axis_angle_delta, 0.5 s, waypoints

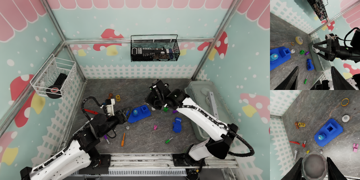R 289 -44 265, 47 36 -81, -31 -79 -53, 44. L 210 84 299, 70 -71 -12, -33 -47 82, 60. Camera -115 47 883, 63 -1 -78, -1 -100 0

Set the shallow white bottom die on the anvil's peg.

right position: 3.9 7.6 -13.0; rotation: -0.89 -0.44 0.11 36.3; gripper: 3.1
left position: -1.6 9.8 1.3; rotation: 0.41 0.68 0.61 24.3; gripper: 6.0
